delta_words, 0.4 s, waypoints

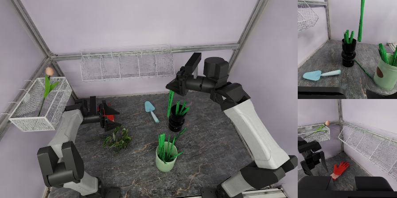R 77 431 441, -84 23 50, 51 1 86, 5. L -173 636 413, 95 18 26, 27 -2 -96, 74. Camera 858, -1 75 66, 100 2 0

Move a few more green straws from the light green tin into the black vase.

R right 46 down 13 away 43 tipleft 1 close 2 L right 0 close 1
